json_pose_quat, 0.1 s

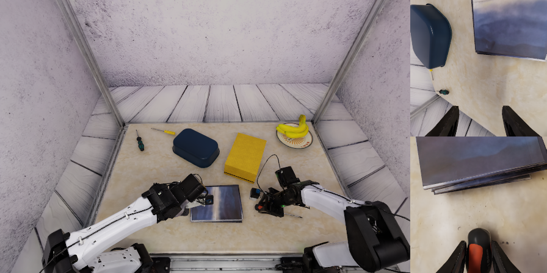R 218 -166 29, 8 50 -86, 98 -18 -1, 30. L 211 159 163, 57 2 -82, -82 2 -57, 49. Camera -130 58 880, 66 1 -75, 0 -100 -2
{"right": {"position": [0.218, -0.166, 0.029], "rotation": [0.173, -0.743, -0.615, -0.200], "gripper": 0.030}, "left": {"position": [0.211, 0.159, 0.163], "rotation": [0.219, -0.670, 0.680, -0.200], "gripper": 0.049}}

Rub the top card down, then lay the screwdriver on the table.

{"right": {"rotation": [0.174, -0.744, -0.614, -0.199], "gripper": 0.044}, "left": {"gripper": 0.050}}
